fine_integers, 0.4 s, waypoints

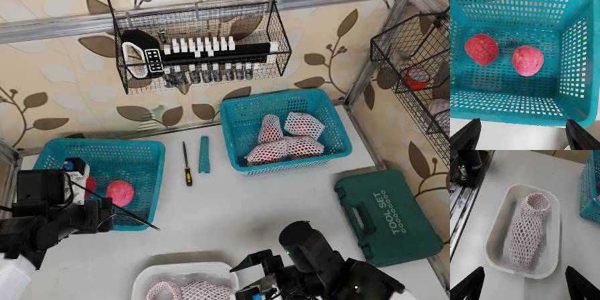R 200 -46 164, 6 79 -61, 98 5 16, 85. L 430 248 175, 48 -7 -87, -16 -99 -1, 90. Camera 146 -1 791, 52 -10 -85, -20 -98 0
20049,-4583,16406,-15985,-18286,-9510,8522,42975,24810,17539,29972,-2490,7790,8975

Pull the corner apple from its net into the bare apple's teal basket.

done
